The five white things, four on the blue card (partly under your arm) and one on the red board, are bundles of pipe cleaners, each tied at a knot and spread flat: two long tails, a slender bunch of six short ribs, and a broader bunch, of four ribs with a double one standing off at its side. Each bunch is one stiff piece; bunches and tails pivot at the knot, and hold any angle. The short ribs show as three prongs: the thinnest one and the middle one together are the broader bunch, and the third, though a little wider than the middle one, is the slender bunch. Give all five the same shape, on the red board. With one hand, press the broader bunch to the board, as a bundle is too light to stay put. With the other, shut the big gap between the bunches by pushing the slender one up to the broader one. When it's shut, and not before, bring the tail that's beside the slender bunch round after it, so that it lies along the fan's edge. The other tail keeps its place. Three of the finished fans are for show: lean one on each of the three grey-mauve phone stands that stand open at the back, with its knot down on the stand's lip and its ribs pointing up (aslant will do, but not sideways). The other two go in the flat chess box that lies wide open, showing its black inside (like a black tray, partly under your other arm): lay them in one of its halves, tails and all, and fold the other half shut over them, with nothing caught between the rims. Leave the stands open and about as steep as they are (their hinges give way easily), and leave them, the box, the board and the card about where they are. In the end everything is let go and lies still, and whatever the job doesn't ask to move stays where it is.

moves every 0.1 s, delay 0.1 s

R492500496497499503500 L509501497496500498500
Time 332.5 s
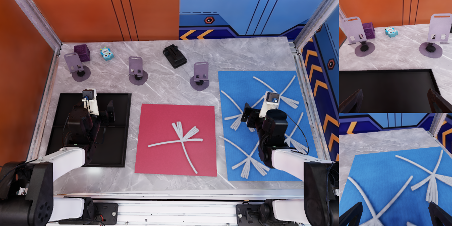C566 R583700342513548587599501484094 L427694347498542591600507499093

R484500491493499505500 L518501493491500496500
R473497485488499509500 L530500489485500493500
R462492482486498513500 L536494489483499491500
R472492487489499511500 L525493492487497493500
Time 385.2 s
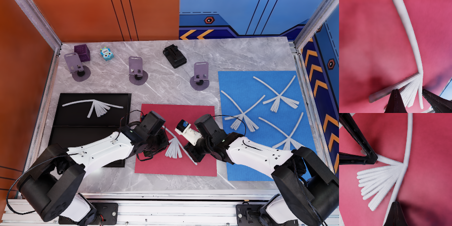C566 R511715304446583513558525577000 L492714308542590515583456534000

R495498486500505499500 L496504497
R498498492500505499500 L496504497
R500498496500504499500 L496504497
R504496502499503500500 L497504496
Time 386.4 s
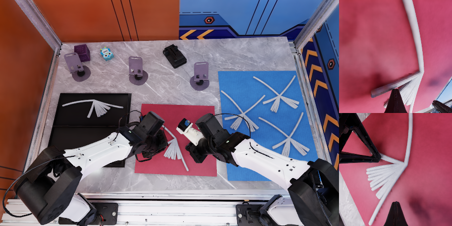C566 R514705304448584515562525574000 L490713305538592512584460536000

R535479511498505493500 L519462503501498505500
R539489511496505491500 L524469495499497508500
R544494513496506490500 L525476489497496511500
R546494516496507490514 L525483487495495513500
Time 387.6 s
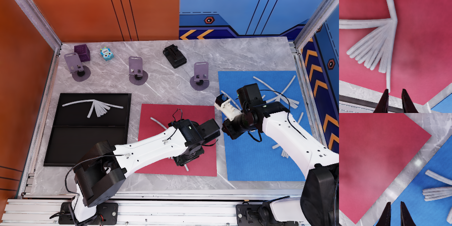C566 R549700320471595515580515558015 L511707294502600499590499544025

R549498514495507487509 L502498500502497500500
R550498513495507487508 L503496502
R548499512494507487500 L503494503
R536499506495504489500 L505492503502499498500
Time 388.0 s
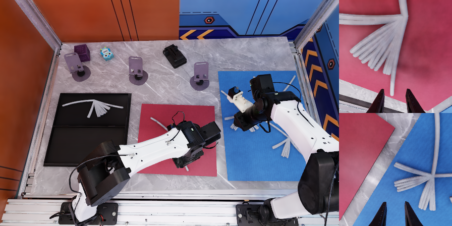C566 R563700326482597514586509551025 L510709293499600498589502546031

R531500504495504490508 L505492503502499498500
R529501502495504491508 L505492503502499498500
R529501504495504491505 L505492503
R528501504496505492500 L505493503
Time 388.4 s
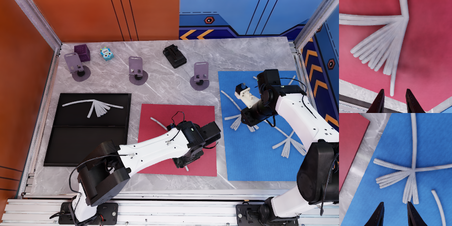C566 R571701329489599511588504547033 L510709293498600498588502547031

R525501502496504492500 L505493503
R518499500497503494500 L505493502
R514501499497502495517 L503495501
R511503498498502496517 L502496500
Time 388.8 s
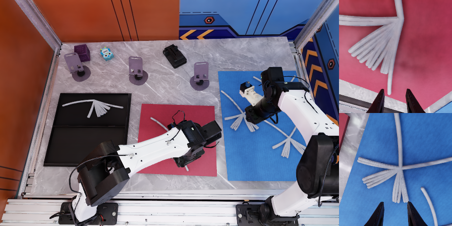C566 R575702331493599510589502545037 L511708294500600499588500547031

R511506498498501497510 L500498499
R511507499498501497500 L500498499
R511509498498502497500 L500498500
R510509496497502497500
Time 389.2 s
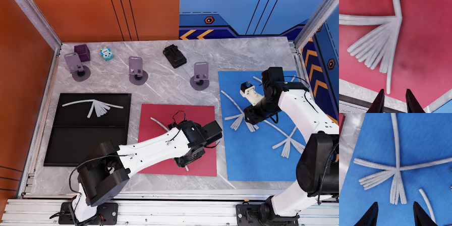C566 R576703331494599510589501545050 L511708293500600499588500547031

R509507495497502497500
R508505494497501497500
R508504494497501497500
R508503493497502497500
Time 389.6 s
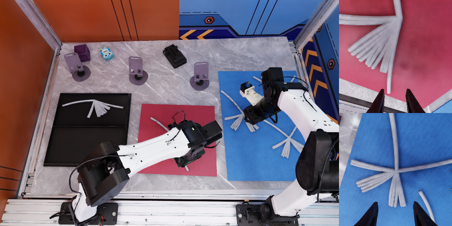C566 R576704332494599511589501545050 L511708293500600499588500547031

R508503493497502497500
R507503493497502498500
R505502495498501498500
R503501496
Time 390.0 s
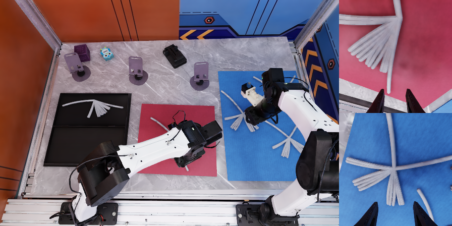C566 R578705331496599510590500544050 L511708293500600499588500547031

R501501497
R500500498
hold
hold
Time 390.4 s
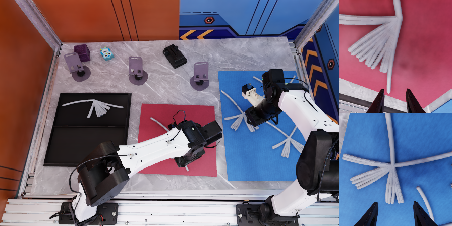C566 R579705330497600508590499544050 L511708293500600499588500547031

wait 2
R498508500 L498505495500504499500
R498515499 L497510491500507499500
R498514500 L496511491500507500500
R498514504 L497515490500507500500
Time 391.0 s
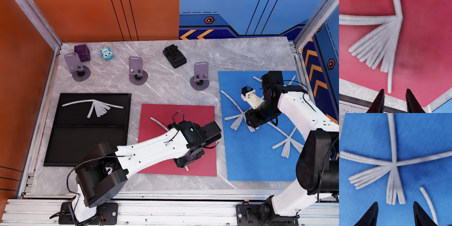C566 R578708329497600507590500544050 L510708293501600500589500545031

R498512507 L498517492500507500500
R499511507 L497517493500506500500
R499511506 L499515495500505500500
R499509507 L500514497500503500500
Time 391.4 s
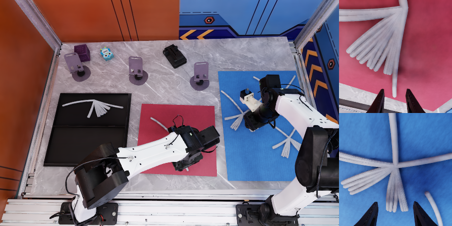C566 R578712328497600506590500544050 L510711291500600499591500541031

R499508507 L500514497
R499508506 L498516497
R499509505 L497518496
R499508505 L497519496
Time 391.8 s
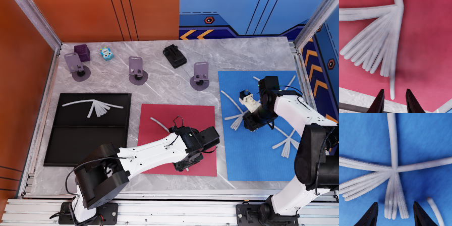C566 R578715329497600507590500544050 L510712291502600500591498540031

R499505505 L497517496499502502500
R499502505 L497516496499502502500
R499501505 L496516495499502502500
R499501505 L495516495498502503500
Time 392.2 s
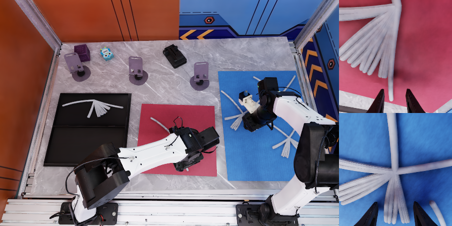C566 R578716329497600507590500544050 L511712291503600501591497540031

R499501505 L495515495498502503500
R499501504 L496514495498502503500
R499501504 L496513495498502503500
R499501504 L496512496499501502500
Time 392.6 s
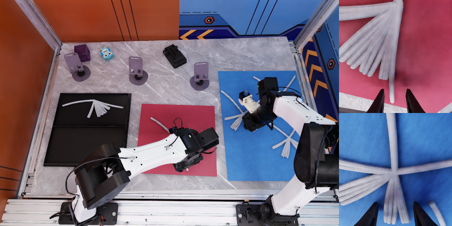C566 R578716329497600507590500544050 L510713291503600501592497539031

R499501504 L497509498
R499501504 L498505499
R499501503
R499501503
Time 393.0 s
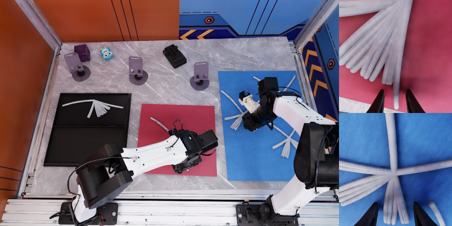C566 R578716329497600507590500543050 L509716290501600500592499539031

R499501503
R499501502
R499501502
R499501502
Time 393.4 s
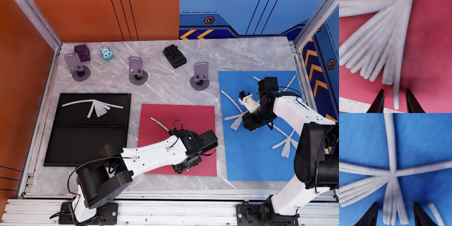C566 R578716329497600508590499543050 L509716290501600500592499539031

hold
hold
hold
hold
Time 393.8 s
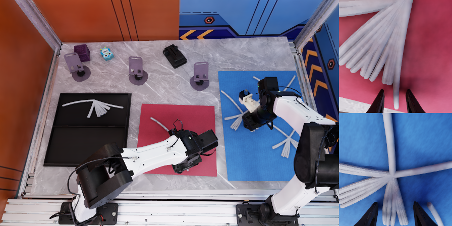C566 R578716330497600509590499543050 L509716290501600500592499539031

hold
hold
R499501499499500501460 L500501500500500501468
R499501499499500501460 L500501500499500501468
R500501499499500500468 L501501501500500500487
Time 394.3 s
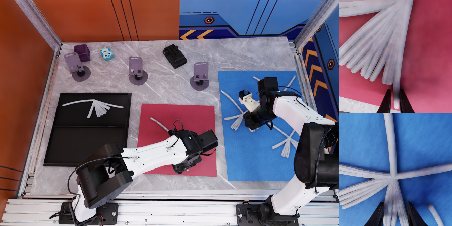C566 R578716330496599509590500543031 L509716290501600500592499539008

R501501498498500499472
R501501498498500499472
R501501498499500500472
R501491498 L500492500
R501482498 L500482500
R493463495498499500490 L495465505
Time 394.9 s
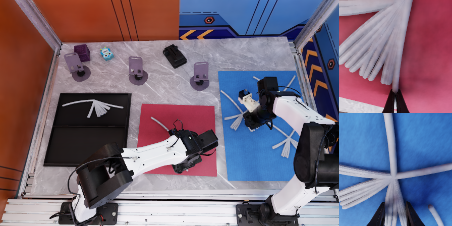C566 R578716330496599509590500543029 L509716290501600500592499539004

R486446492 L489447509500499500497
R472449487500497500490 L478449516500494500497
R463458480500496500490 L467454522500490499497
R460472475499495500490 L460461525500486499497
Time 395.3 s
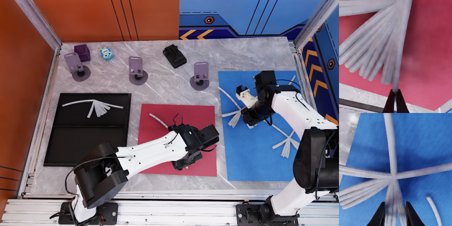C566 R572707331496599510589499546029 L508709293500600499591500541004

R473482478497498500490 L468470517500490499497
R475487478498499500490 L468478513500491500497
R473487478499499500490 L466482514500490500497
R464486476499497500490 L460482520500488500497
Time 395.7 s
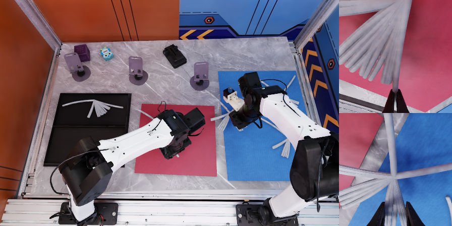C566 R561705326496600508586500550029 L499704300500600499586500551004

R472485481 L467481518501490499497
R474485483500499500490 L468480518501490498497
R473485482501500500490 L467481517501491498497
R465485479501498500490 L463481520501490499497
